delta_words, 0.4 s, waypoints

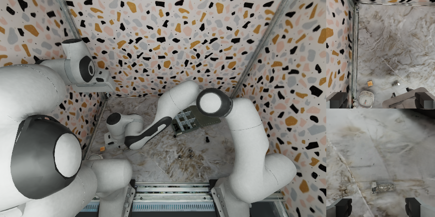R -229 797 377, -2 100 2, -93 -1 -38, 63. L -338 511 521, 0 100 0, 100 0 3, 78. Camera 894, 1 76 65, 100 -1 0

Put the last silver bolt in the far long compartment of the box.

R left 8 down 8 away 2 tipnear 1 ccw 1 tipright 1 open 1 L right 0 tipaway 0 open 1
